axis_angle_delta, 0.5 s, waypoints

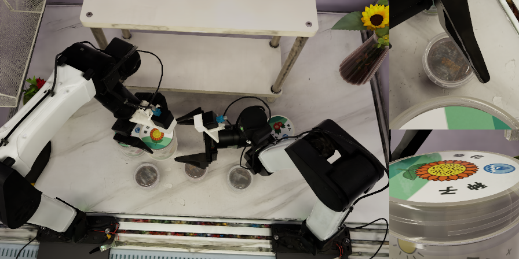R 211 42 149, -11 99 -2, 99 11 -3, 93. L 206 90 199, -29 -58 -76, -90 44 0, 82. Camera -41 -5 868, 36 1 -93, 4 -100 0

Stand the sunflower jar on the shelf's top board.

right position: -0.5 4.4 -0.1; rotation: 0.27 -0.74 0.61 1.3
left position: 0.0 0.0 0.0; gripper: 4.2
